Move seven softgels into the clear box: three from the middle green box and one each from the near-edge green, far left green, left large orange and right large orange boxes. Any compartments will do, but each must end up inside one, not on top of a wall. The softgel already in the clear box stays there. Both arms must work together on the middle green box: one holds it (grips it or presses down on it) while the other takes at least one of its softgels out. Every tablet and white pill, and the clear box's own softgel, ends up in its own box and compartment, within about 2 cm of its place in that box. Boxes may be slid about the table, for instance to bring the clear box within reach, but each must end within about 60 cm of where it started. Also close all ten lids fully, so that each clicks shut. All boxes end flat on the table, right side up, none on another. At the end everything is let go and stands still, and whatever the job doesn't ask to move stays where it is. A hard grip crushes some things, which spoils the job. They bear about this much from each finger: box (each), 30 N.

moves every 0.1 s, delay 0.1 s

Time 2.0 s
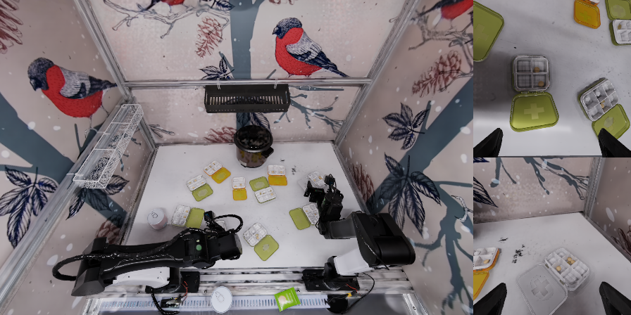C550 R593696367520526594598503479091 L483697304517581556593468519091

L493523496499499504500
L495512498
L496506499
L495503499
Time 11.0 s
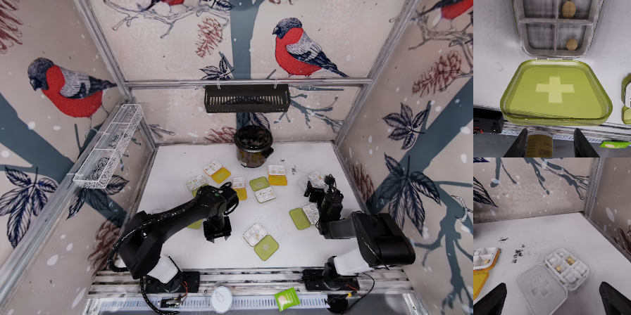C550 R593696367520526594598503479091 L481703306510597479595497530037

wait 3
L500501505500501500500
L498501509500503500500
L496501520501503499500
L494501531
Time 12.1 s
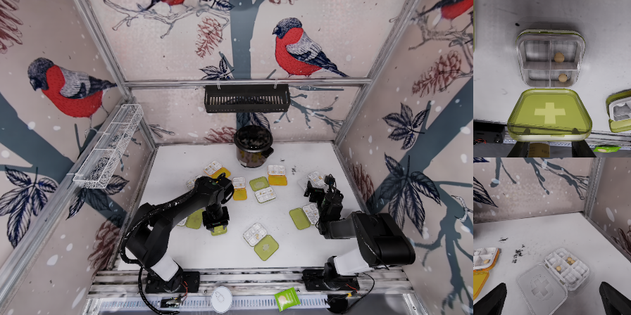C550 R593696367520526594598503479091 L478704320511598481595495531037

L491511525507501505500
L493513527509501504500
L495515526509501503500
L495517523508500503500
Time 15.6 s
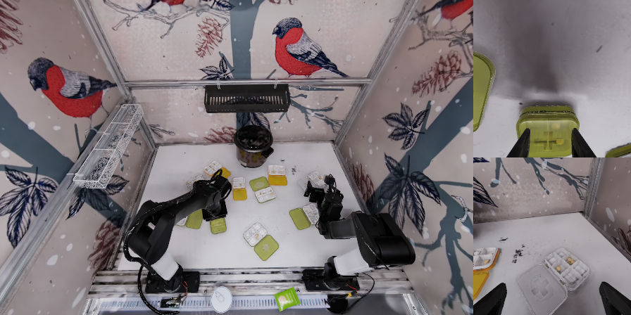C550 R593696367520526594598503479091 L475710334509599511595489528037

L505452512511501502540
L510462518517502504532
L513471523523503506511
L520478532530504506506
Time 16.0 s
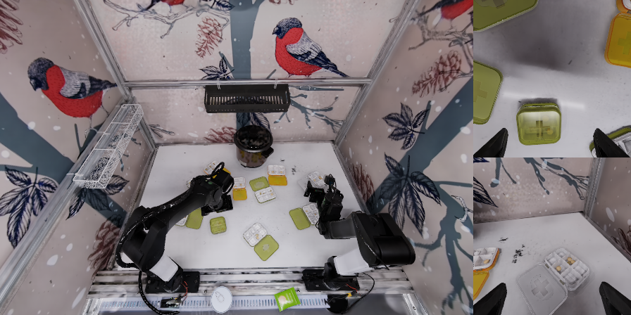C550 R593696367520526594598503479091 L478702339505597523597489524086

L526479541535504505500
L530482546538505504500
L532483548539505505500
L535487547537505504500
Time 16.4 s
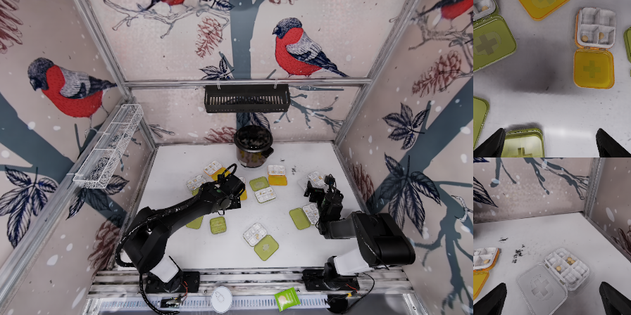C550 R593696367520526594598503479091 L487700349502585553599489513086

L536488545536505504500
L533492539530504501500
L530496533526504499500
L524506525520503497500
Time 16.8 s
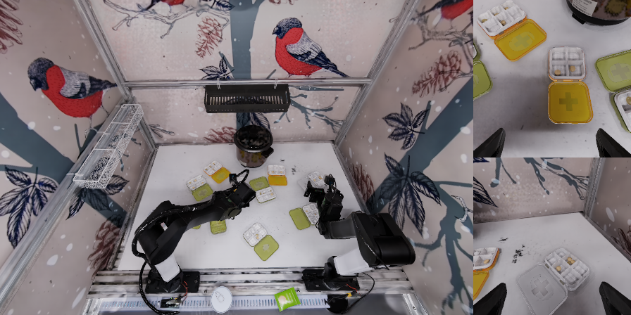C550 R593696367520526594598503479091 L496705358502568573600492504086

L520514519515502496500
L515512513510501496500
L513506510508501495500
L511495507507501495500
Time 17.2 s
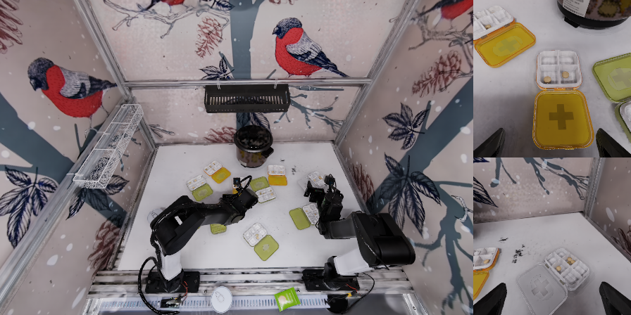C550 R593696367520526594598503479091 L498713362503562579600491503086

L510491506506501496500
L508490504504501497500
L507492503503502499500
L506493502
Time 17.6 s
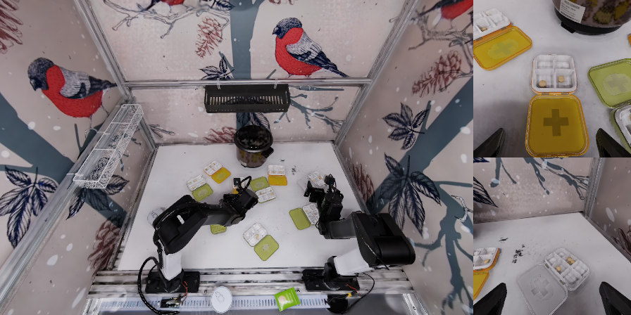C550 R593696367520526594598503479091 L500713363505559581599488503086

L505494501
L504495501
L503495501
L502496501
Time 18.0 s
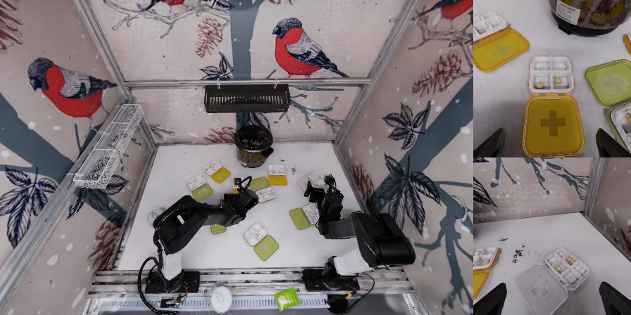C550 R593696367520526594598503479091 L500712363506558581599489501086

L501496501
L501496501
L501496501
L501497501
L501497501
L501497501
L501497501
L501497501
L501497501
L501497501
L502497499500498498500
L503497497501497498500
L503499497500497498500
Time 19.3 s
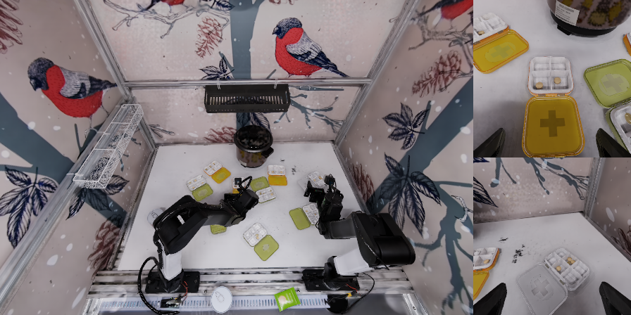C550 R593696367520526594598503479091 L501712363506557582599488501086

L502504498499497500500
L499512503497496501500
L497519507496496503500
L495528506495497505500
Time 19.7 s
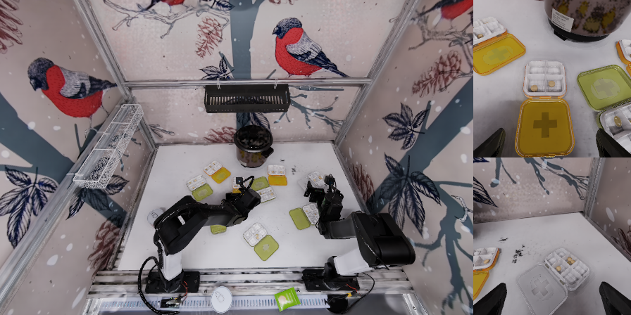C550 R593696367520526594598503479091 L504710364506556583599486502086

L493533504494497506500
L492529501494497505500
L493522501496497504500
L492516501497497503500
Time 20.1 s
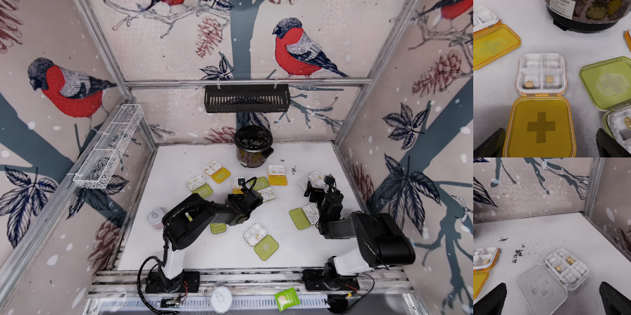C550 R593696367520526594598503479091 L504716364504559581599490503086

L492514501497498503500
L492513500497498502500
L492513500497498502500
L492513500497498502500
L492513500497498502500
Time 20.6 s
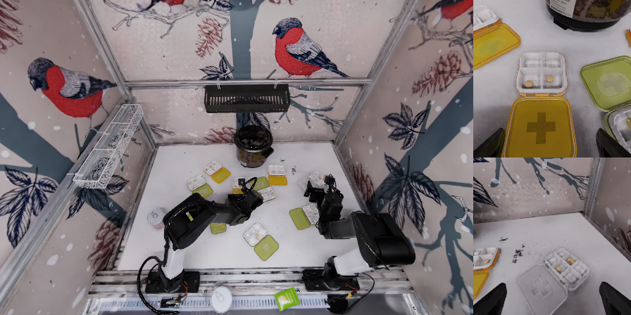C550 R593696367520526594598503479091 L504716364504559581599490503086

L493512500497498502481
L495509499497498502481
L497505499498499501489
L499503498
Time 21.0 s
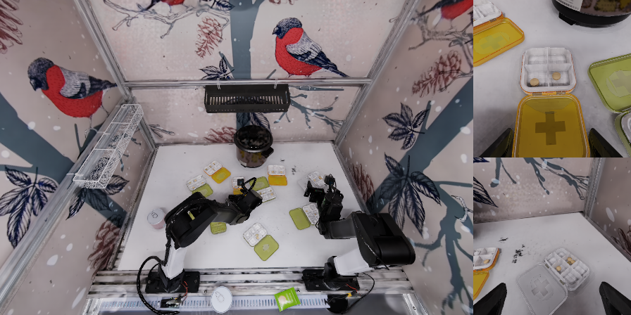C550 R593696367520526594598503479091 L503718365501560580599491505071

L498504498
L499503498
L500503498497499499507
L500503497495497497500
L502501495490495495500
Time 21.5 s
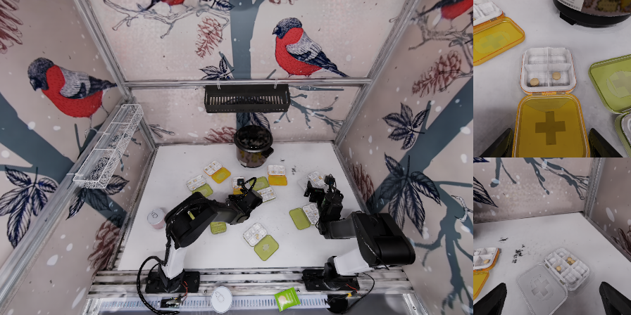C550 R593696367520526594598503479091 L503718365501561579599491507071

L503499493486493493500
L504496490480490492500
L503495487475488492500
L502494484471487493500
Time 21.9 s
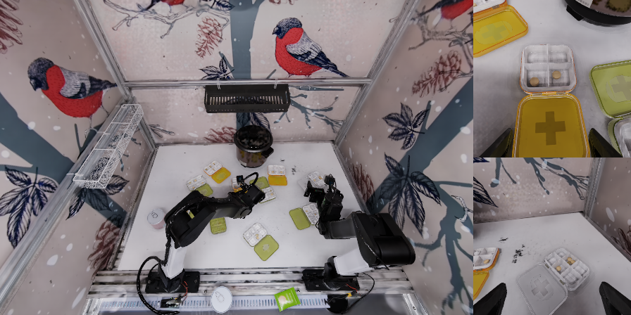C550 R593696367520526594598503479091 L505715365498571570597485518071

L498496481468486494500
L495500478466486494500
L493502476464486494500
L492501476464486492500
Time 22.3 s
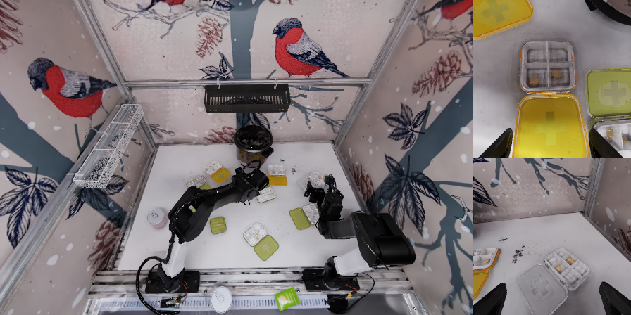C550 R593696367520526594598503479091 L507711366497587549592483536071

L493498476464485490500
L493497476465485488500
L494495477466485487500
L495495478467486485500
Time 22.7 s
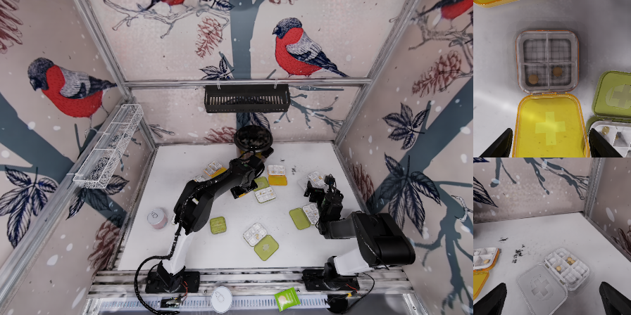C550 R593696367520526594598503479091 L505709365502598521582487555071

L496493480468486483500
L496493481469486481500
L496491482470485480500
L496491484471485478500
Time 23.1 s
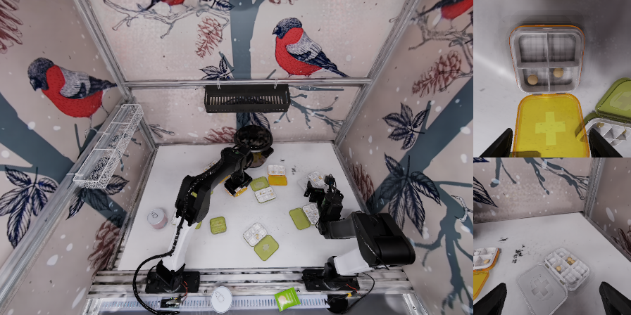C550 R593696367520526594598503479091 L501707366516599497570491571071

L497491485473485477500
L498491486475486475500
L498490487477486474500
L497492488479486475500
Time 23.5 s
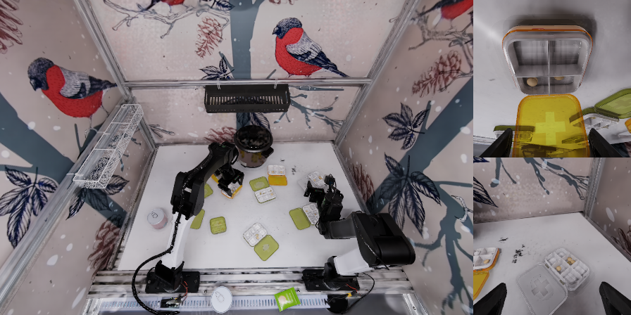C550 R593696367520526594598503479091 L496705367538591482555494583071

L495496487479487476500
L496497488483489479500
L498497490486491481500
L500498490489494486500
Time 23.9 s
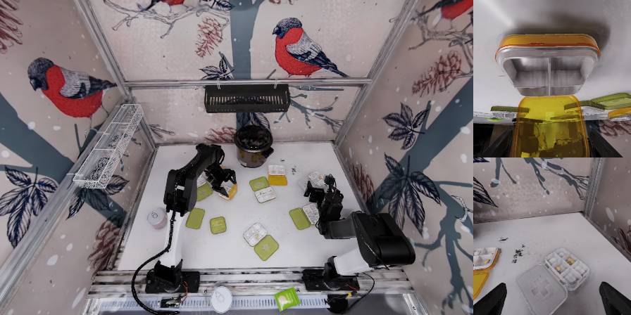C550 R593696367520526594598503479091 L491706366556579475541500591071

L502498493493497490500
L504498493495499493500
L506499492496500494500
L506498492496501495514
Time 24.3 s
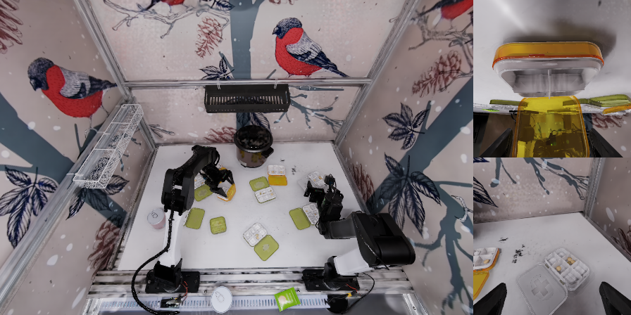C550 R593696367520526594598503479091 L490706366560576474538501593071

L506498492497501495513
L505498493497501495509
L505497493497501495500
L504498493497500496500
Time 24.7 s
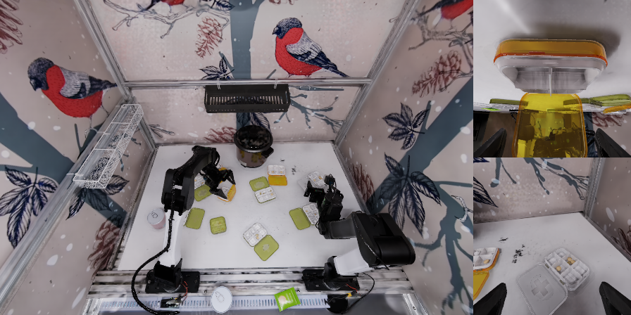C550 R593696367520526594598503479091 L490706366562574474538501592084

L503499494497500497500
L500501495499499504500
L498501497501498510500
L499501497505497519500
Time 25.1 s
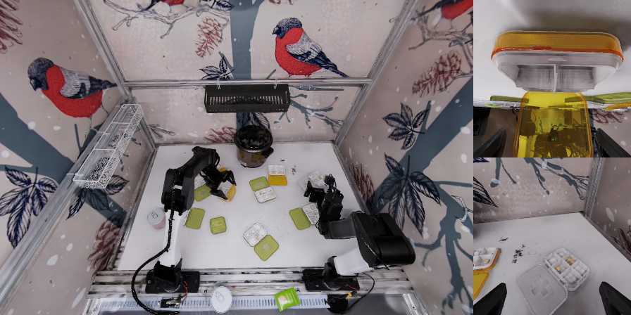C550 R593696367520526594598503479091 L490707364562573471538504593084

L500498500511497526500
L507489501517498530500
L510480505522498532500
L511478506523498529500
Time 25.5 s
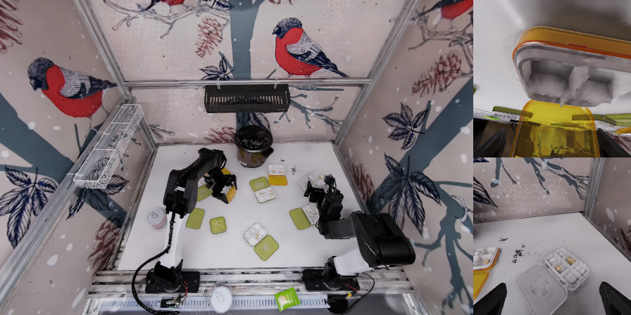C550 R593696367520526594598503479091 L494708360542587475538508592084

L510480507522498526500
L508483508518498518500
L507483509515499511500
L504481513513498505500
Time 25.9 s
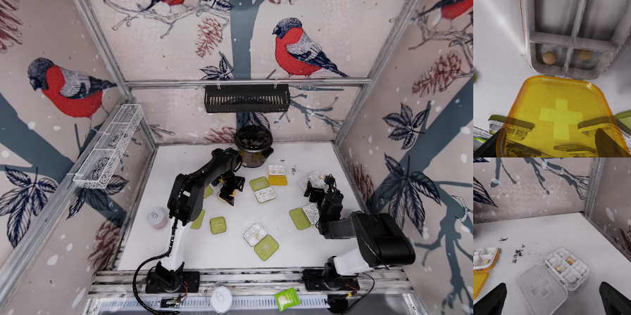C550 R593696367520526594598503479091 L499708356523596483541507591084

L502480515512498502500
L501479516512497501500
L502479516511498500500
L502479516511498500500
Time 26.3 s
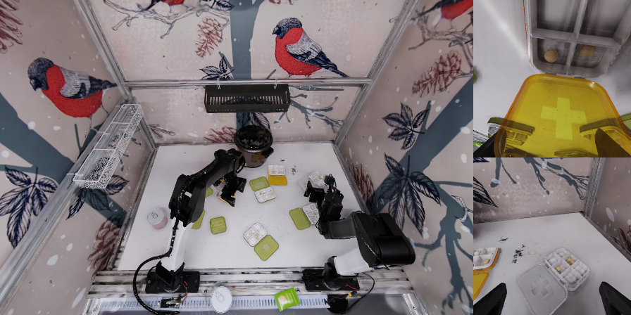C550 R593696367520526594598503479091 L499708356521596484540506591084

L501479516511498500500
L501482513510498500500
L501488508507499500500
L501496505503499500500
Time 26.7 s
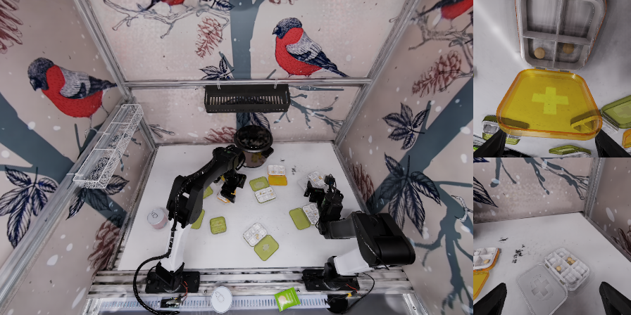C550 R593696367520526594598503479091 L499702359522597493539498592084

L501502501
L501504499
L501505498
L501505498
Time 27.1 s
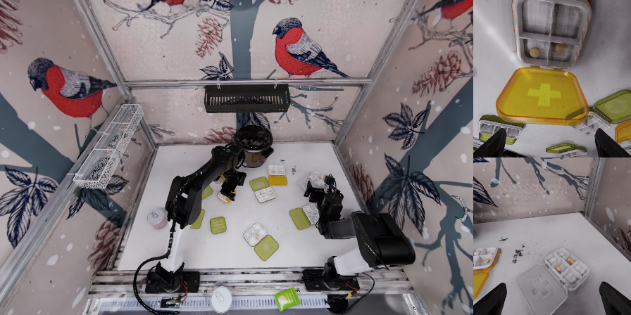C550 R593696367520526594598503479091 L499702360522597495538496592084

L500505498
L500504498
L500504498
L500504498
L500504498
L500504498
L498505497499504501500
L496505495499507501500
L494505494498508501500
L493506492497507501500
L493506493497505501460
L493505493497503502460
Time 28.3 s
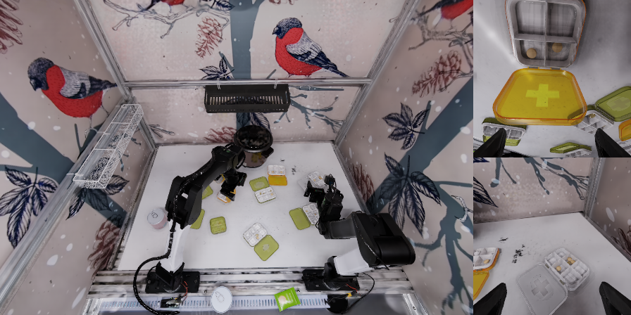C550 R593696367520526594598503479091 L499702360522597494543495590066

L494504494497502501470
L494503495497501501491
L494503495497501501495
L494503495497501502500
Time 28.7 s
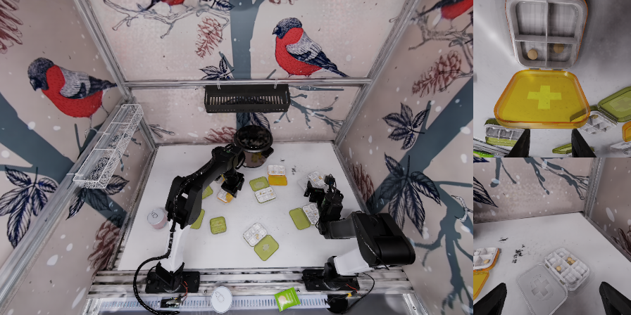C550 R593696367520526594598503479091 L499702359522597494545496589037

L495503495
L497502496
L494503500499501501500
L491503504500502500500
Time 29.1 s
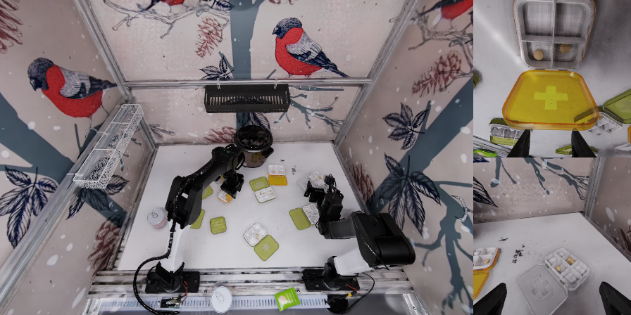C550 R593696367520526594598503479091 L498703358521597492546498589037

L481503511
L472503518501501500500
L467505521502500503500
L468506521503500505500
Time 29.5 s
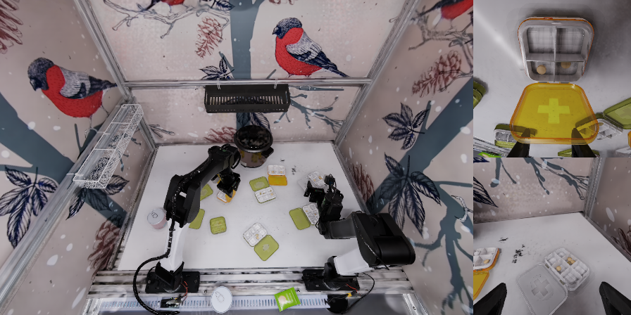C550 R593696367520526594598503479091 L491704362521597491546499589037

L474508518505500507500
L478509517507500509500
L481510517508500509500
L483513517508500509500
